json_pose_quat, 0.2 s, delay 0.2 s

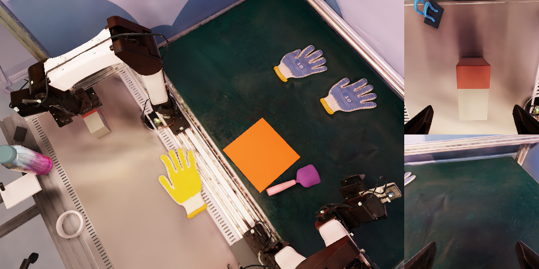R 378 -318 74, 89 -10 -45, -12 -99 -2, 98. L -250 410 121, 2 17 -98, 100 -3 2, 99. Camera -103 -73 898, 16 24 -96, 83 -56 0
{"right": {"position": [0.378, -0.318, 0.074], "rotation": [0.024, 0.849, -0.055, 0.525], "gripper": 0.098}, "left": {"position": [-0.250, 0.410, 0.121], "rotation": [0.053, -0.716, -0.693, -0.069], "gripper": 0.099}}

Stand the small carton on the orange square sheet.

{"right": {"position": [0.369, -0.306, 0.068], "rotation": [0.021, 0.870, -0.061, 0.489]}, "left": {"position": [-0.249, 0.403, 0.091], "rotation": [0.029, -0.717, -0.695, -0.041]}}
